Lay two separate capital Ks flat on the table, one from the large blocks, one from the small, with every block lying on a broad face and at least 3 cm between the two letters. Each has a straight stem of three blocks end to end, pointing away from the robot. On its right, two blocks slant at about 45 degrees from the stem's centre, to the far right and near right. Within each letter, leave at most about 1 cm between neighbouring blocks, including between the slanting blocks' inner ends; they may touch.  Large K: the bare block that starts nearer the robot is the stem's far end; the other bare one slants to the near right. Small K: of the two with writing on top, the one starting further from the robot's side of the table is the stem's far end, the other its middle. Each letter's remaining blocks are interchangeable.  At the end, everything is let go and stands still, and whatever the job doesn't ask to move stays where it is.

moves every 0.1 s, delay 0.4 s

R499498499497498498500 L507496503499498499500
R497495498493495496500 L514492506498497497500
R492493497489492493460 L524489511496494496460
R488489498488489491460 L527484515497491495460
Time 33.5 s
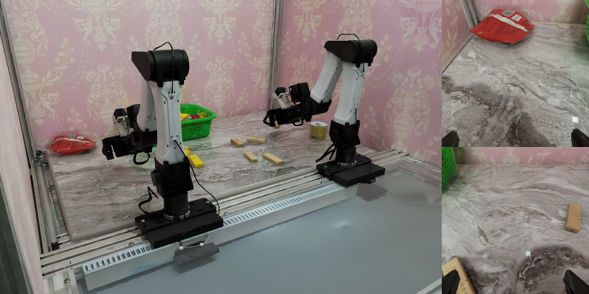C521 R556602596453542578586500552095 L415602517436541565572505569094

R487497494485488489471 L529489514496489494460
R489508488482487486491 L528497508494486493460
R490513485481487485495 L527503504493485493461
R490513485481486485500 L527503504493484493480
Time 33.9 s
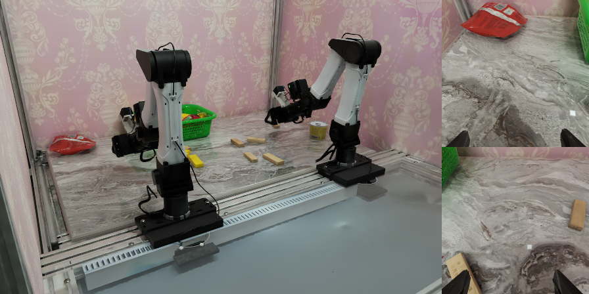C521 R554600595452548573584500555066 L422601520438545564573505568066

R489515485482486484500 L527506504493484493500
R488517483482486483500 L527509504492484493500
R488517481482486483500 L527510503492485494500
R489515482483486483500 L527509502492485494500
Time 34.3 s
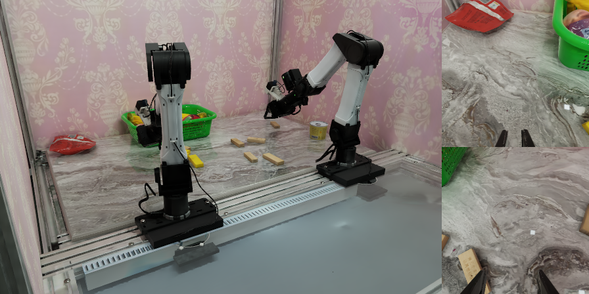C521 R551598596451562561578499563047 L434599527438552559570502571007

R491514483483486483500 L528509502492485494500
R492513483484486483500 L528509503493485495500
R493513483484486482500 L528509502493486495500
R493513482485486482500 L528509501492486495500
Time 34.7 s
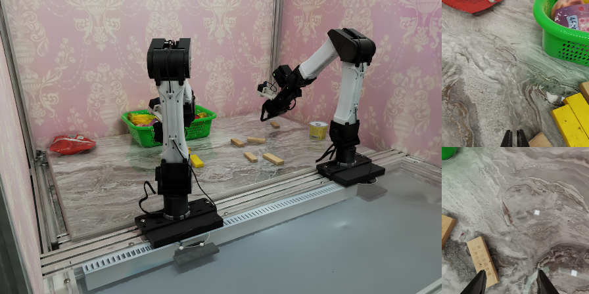C521 R547601594456577545570498572047 L446600533438560551564500577003

R495513482485486481500 L528509501492486495500
R497514482486487480500 L528509503493487496500
R499514483487487479500 L529510502492488496500
R500513484488488480500 L527511500492489496500
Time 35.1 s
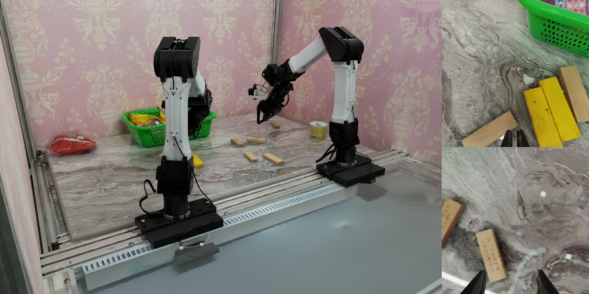C521 R543603593463588530560498580047 L458602538440568542557499582003

R503510485490491484500 L518509496493491497500
R505508486491492485500 L515509494493492497500
R506507487492493486500 L512509494493493497500
R504507489493493487500 L513508497494494498500
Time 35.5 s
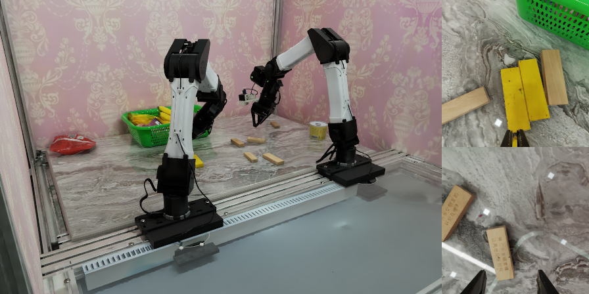C521 R539606591475596516550498587047 L469604544442574535549498587003

R503507490494493489500 L513508497494495498500
R505506489494494490500 L510507495494496499500
R505505491494495491500 L507507495494496500500
R504504491495495491500 L505507495494497500500
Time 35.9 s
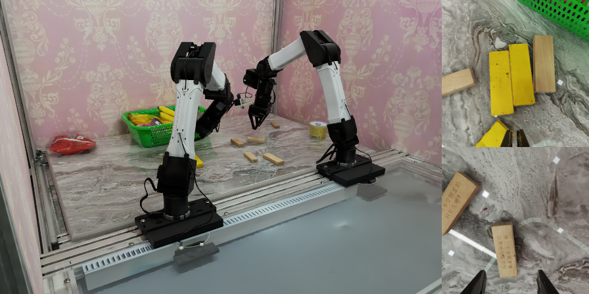C521 R538608589486599509543498590047 L475606546444577530543496590003

R504505492495495491500 L505508496494497500500
R504505491495495491500 L505508496494497500500
R504505492495496492500 L504507496495498500500
R505504492495497493500 L502506494495498501500
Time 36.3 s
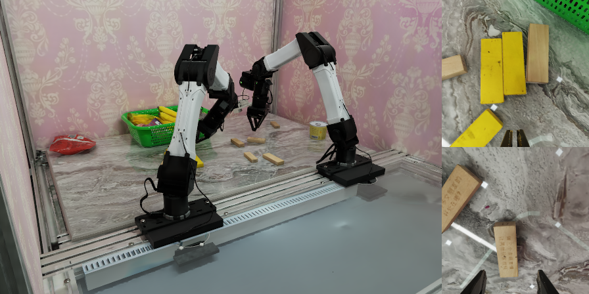C521 R537609589491599506539498592047 L478608548446580527540496592003

R505502492496497494500 L501504492495499502500
R505502492496498495500 L500503493495499502500
R504502492497498496500 L500503493495500503500
R503502492497498496500 L499503494495500503500
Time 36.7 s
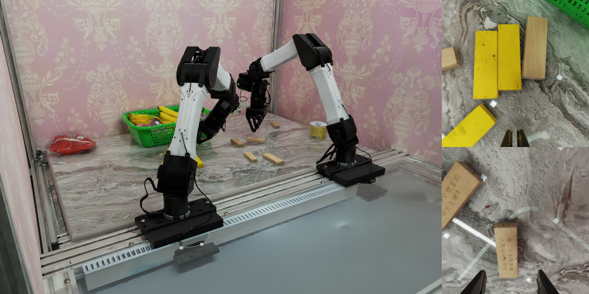C521 R537610589496600504537498593047 L480609549447581525537496593003

R503501494497498497500 L499503493495500503500
R502501496498499498500 L499503494496500502500
R502501498 L498501495498499502500
L498499498
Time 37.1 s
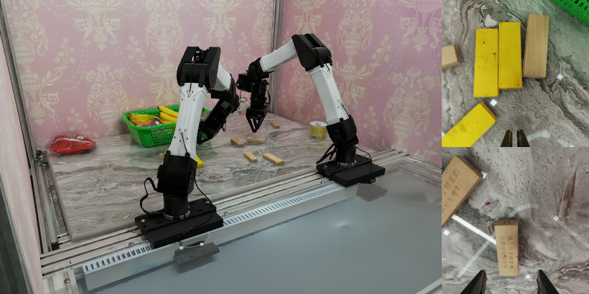C521 R538611588498600503536498593047 L480609549447581524537496593003

hold
hold
hold
hold
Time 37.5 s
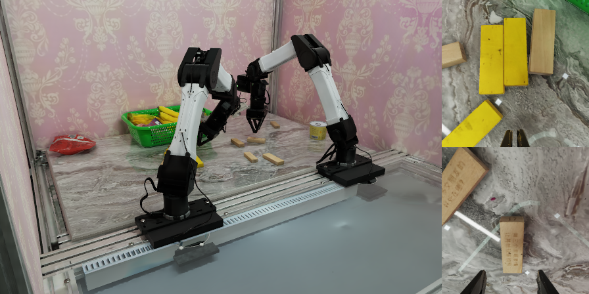C521 R538611587500600501535499594047 L480610547446582521537500593003

L494510507501501501500
L489521514502501500500
R499511502 L485527514
R497522503502499501500 L482529511
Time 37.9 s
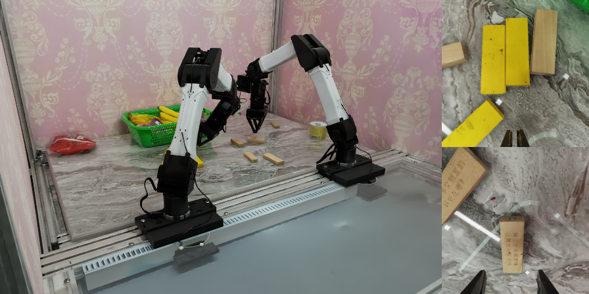C521 R538611587500600501535499594047 L480610547446582521536501593003

R498529502 L482522505500501500500
R500532500500500500500 L486516503500501500500
R499524501 L492510503
R498516502 L495507501
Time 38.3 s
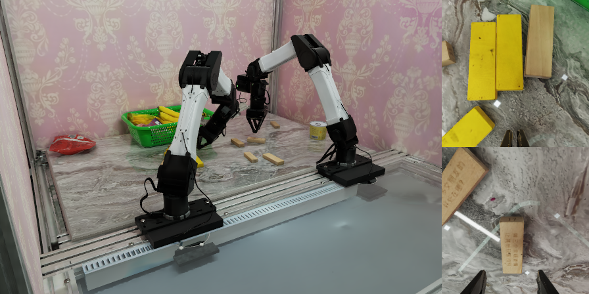C521 R538611587500600501535499594047 L479615550446581522537500593003

R498509502 L495506500
R498505501 L495506499
R499504501 L495506498
R500504500 L495506498
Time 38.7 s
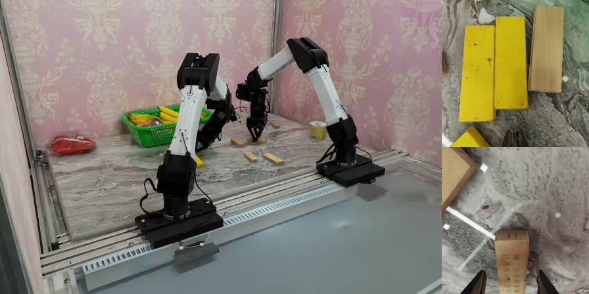C521 R539620586501600500534499594047 L476619551446581522537499593003

R500504499 L495505498
R500504499 L497503499
R500503499499500499465
R500502499499500499465
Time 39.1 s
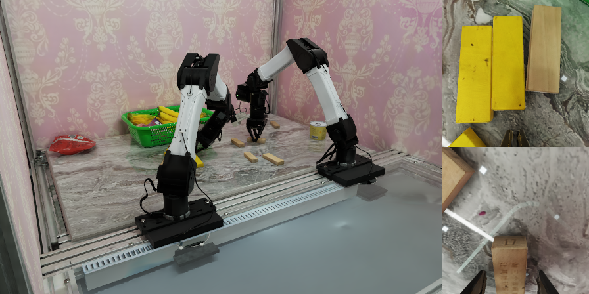C521 R538621587500600502534498594047 L475619551446581523537499593003

R500501500499500500482
R500501500499500500489
R500501500499500500489
R500500500500500500489
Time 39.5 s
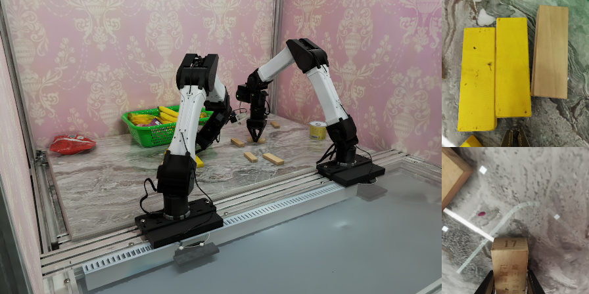C521 R538621587500600502534498594027 L474620551445581522537500593003

R500485500 L498500502
R500470500 L495500504
R499461500 L493500506
R499463499500502501490 L488500508
R501468495501505501490 L485499510
R502472490501508501490 L484497513
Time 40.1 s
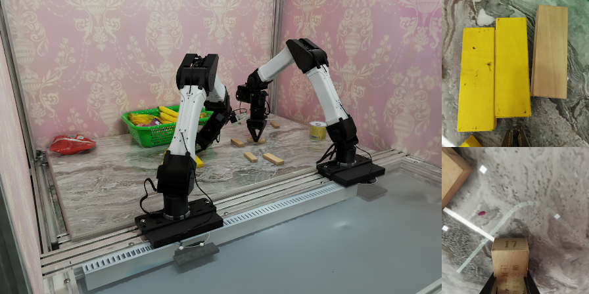C521 R538621587500600501534499594024 L474620551445581522538500593003

R500471488502511502490 L483496514
R498471486503512503490 L483496515
R499473484503513503490 L484496516
R501477482502514502490 L485497516
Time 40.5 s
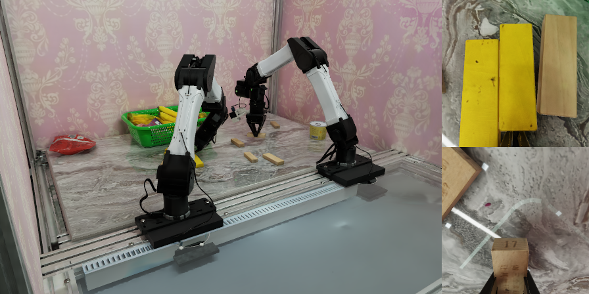C521 R538616586503600499536500593024 L470621551445581520537502593003

R501481482502515502490 L486496516
R501483482502515502490 L487497514
R501483482502515502490 L488496513
R500483483503515503490 L493497511
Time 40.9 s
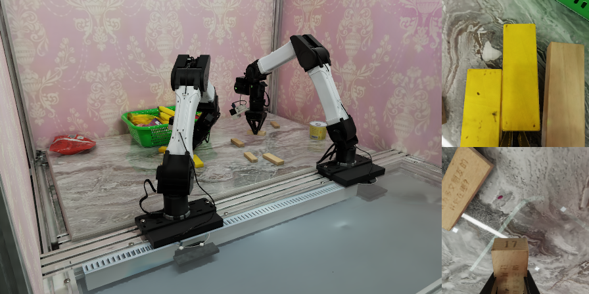C521 R538612583502600499545500590024 L463621553444581520536502593003

R499484483503515503490 L497496509
R499486483503515503490 L501496509
R498487485504515504490 L502496508
R498489486504515504490 L510484505
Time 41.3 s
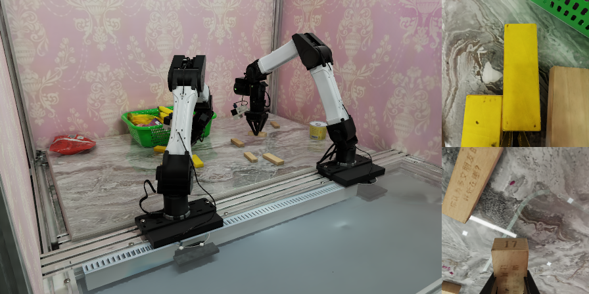C521 R538611577504600498555500583024 L458621555444581519537503593003

R497489487504515505490 L518472502
R496488493505511505490 L517473501
R495489493504511505490 L519467498
R495490491504512505490 L520461496503499499500
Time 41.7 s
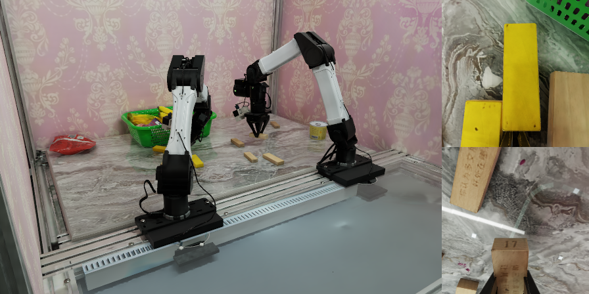C521 R539611571505600497565499576024 L458621555444581520537503593003

R496490493504510505490 L515461499505498499500
R497492492504511505490 L515460504506500500500
R496493493504512505490 L514463506506502501500
R496495493504512505490 L515470507506503502540
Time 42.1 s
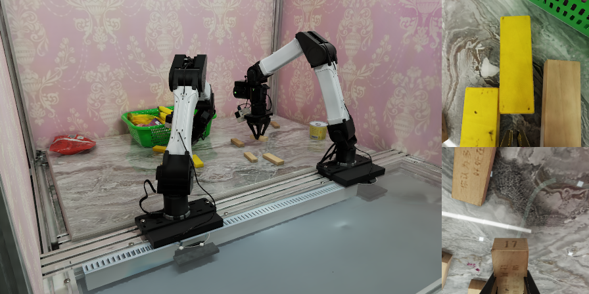C521 R539612567505600497573498569024 L461619554445581518538505592003

R495495495504510505490 L516474509506504503540
R495493498504509505490 L515476509506504504530
R495492500504508506490 L512477510507503504510
R495491501504506506490 L509479509506502504505
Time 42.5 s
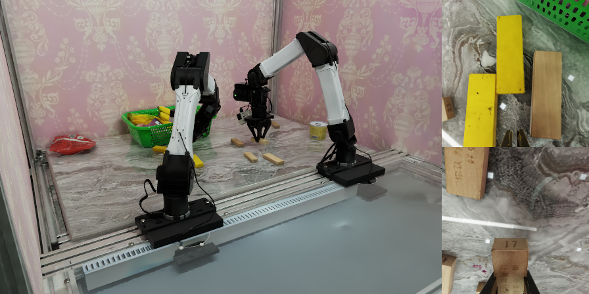C521 R539614563505600497579498562024 L466614555445581520540504592012

R496492501504506505490 L506483510506502503500
R495492501504505505490 L504485511506502503500
R495492501504505505490 L504489512506503504500
R496492501504505504490 L504490511505503504500
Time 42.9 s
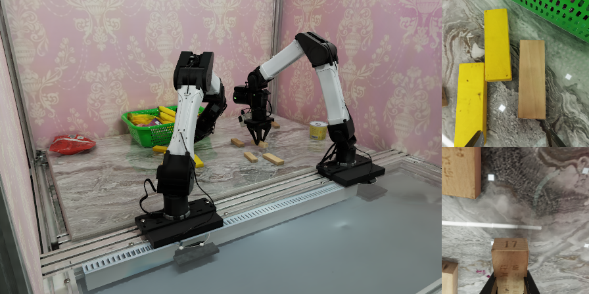C521 R539616562505600497583497556024 L470613556445580523543504590051

R496491502503504504490 L504491509505502503500
R496490502503503504490 L503492506503502503500
R497490502503502504490 L501492505503501502500
R497490502503501504490 L501493504502501502500
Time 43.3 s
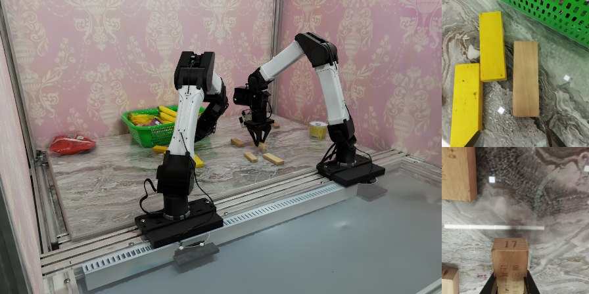C521 R539617562504600498585498552024 L471612557445579526545503589052

R497490502503501504490 L501493503502500502500
R498490502503501504490 L501493503502500502500
R498492501502501503490 L501494503
R499496501 L501495503
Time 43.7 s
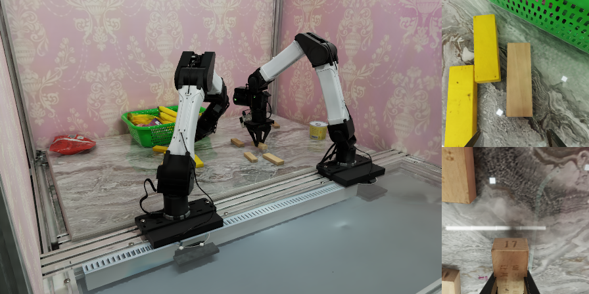C521 R538618562504600498586498551024 L472612558444578527546502589052

L500496502
L500497501
hold
hold
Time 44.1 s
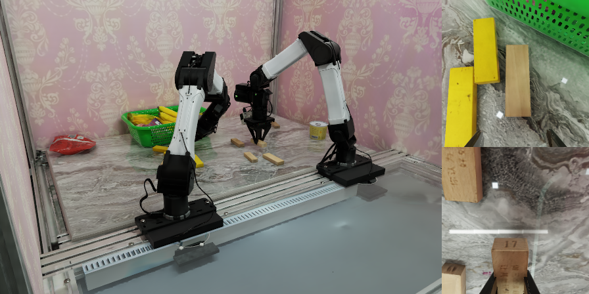C521 R538615562500600500587499550024 L472611559443577528547502588052

hold
L493509507502501500500
L486520514503502499500
R500508499 L481527514502502500500
R500515498500500499490 L478535509498501500500
R500519498 L481535503496500500500
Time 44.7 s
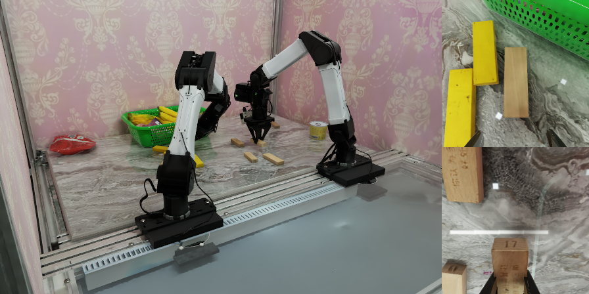C521 R538615562500600501587500550024 L472611559443577529547501588052

R499520499 L487530500496500499500
R498518500 L494521498496501499500
R498515501 L497516497497501499500
R498511500 L497516496496501499500
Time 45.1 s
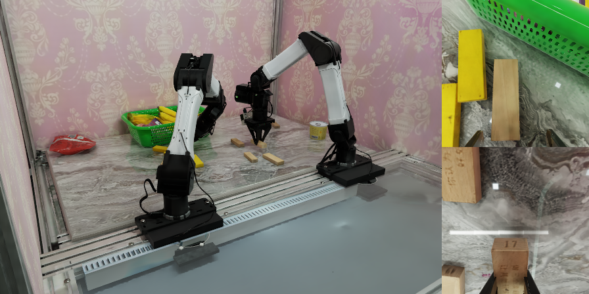C521 R538616562500600501587500550024 L468614564443575533547498588052

R499508500 L497516496496501499500
R500507499 L497516495496501499500
R501507499 L497516495496501499500
R501507498 L497514495497500498500
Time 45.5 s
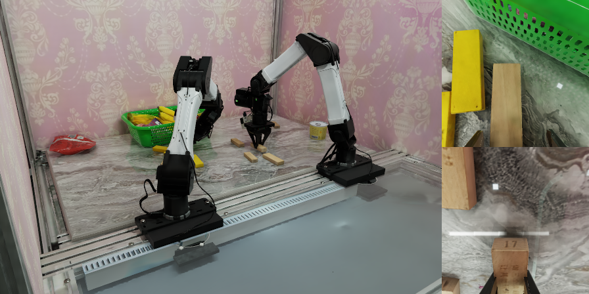C521 R538620562500600501587500550024 L466617565442575533547498588052

R501506499 L498511496497500498500
R501503499500500499521 L500505498499500498465
R500501500500500500521 L502501500500500499465
R500501500500500500515 L502500500500500500482
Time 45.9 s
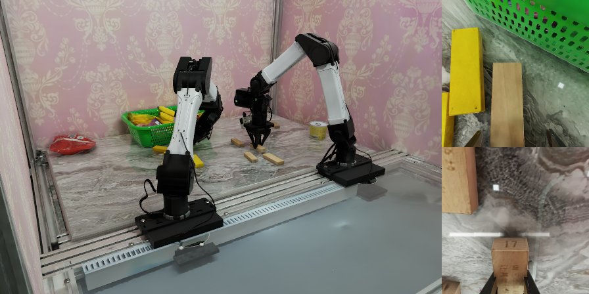C521 R537620562499600501587500550024 L465619564442575532548500588052

L502499500500500500490
L502500500500500500490
L501499500500500500490
R501481499 L500479506
